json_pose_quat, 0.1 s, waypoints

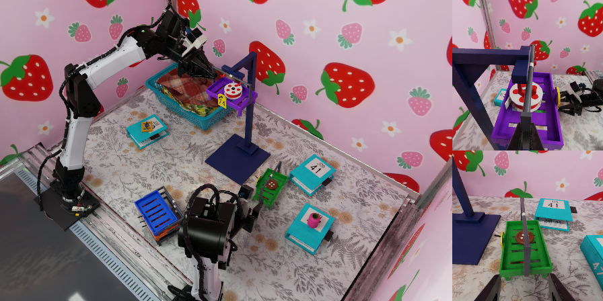R 331 -199 88, 97 9 -22, 9 -100 0, 48. L 443 60 376, 10 -97 -20, -100 -10 -1, 8. Camera -173 -534 1025, 49 43 -76, 65 -76 -1
{"right": {"position": [0.331, -0.199, 0.088], "rotation": [0.030, -0.779, -0.036, -0.626], "gripper": 0.048}, "left": {"position": [0.443, 0.060, 0.376], "rotation": [0.420, 0.571, -0.524, 0.472], "gripper": 0.008}}

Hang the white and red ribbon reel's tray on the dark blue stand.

{"right": {"position": [0.331, -0.199, 0.089], "rotation": [0.025, -0.779, -0.029, -0.626], "gripper": 0.049}, "left": {"position": [0.444, 0.061, 0.365], "rotation": [0.422, 0.578, -0.524, 0.463], "gripper": 0.000}}
